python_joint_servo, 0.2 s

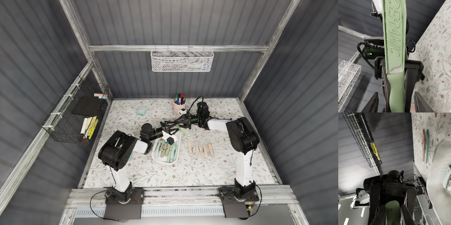R joints 21 120 72 27 -78 82, 368 20 177, -18 98 -7, -21 -11 -97, 18. L joints -25 104 35 73 44 67, 333 20 190, 36 -93 4, -32 -16 -93, 44. Camera -129 68 880, 64 -1 -77, -2 -100 0
right.servo_j([0.368, 2.098, 1.252, 0.475, -1.356, 1.430])
right.gripper.move(0.018)
left.servo_j([-0.445, 1.812, 0.613, 1.268, 0.761, 1.166])
left.gripper.move(0.044)

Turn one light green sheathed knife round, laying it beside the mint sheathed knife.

right.servo_j([0.369, 2.088, 1.252, 0.466, -1.351, 1.422])
right.gripper.move(0.000)
left.servo_j([-0.464, 1.823, 0.622, 1.281, 0.757, 1.163])
left.gripper.move(0.041)
